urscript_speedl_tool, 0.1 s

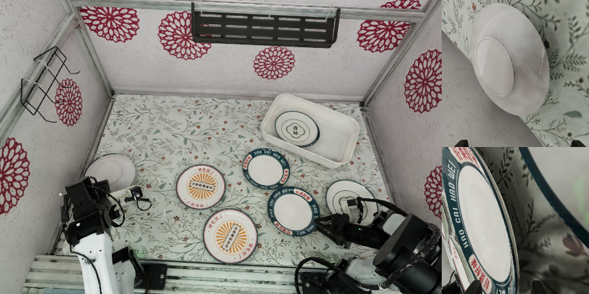R 341 869 277, -70 58 42, 48 82 -33, 32. L -344 781 336, -24 73 64, 26 69 -68, 70. Camera 900, 1 83 56, 100 -2 0

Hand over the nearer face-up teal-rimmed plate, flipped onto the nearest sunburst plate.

speedl(in_tool([-0.002, 0.001, 0.035, -0.03, 0.01, -0.04]), a=5) # right
rq_move(168) # right
speedl(in_tool([0.000, 0.000, 0.000, 0.00, 0.00, 0.00]), a=5) # left
rq_move(66) # left
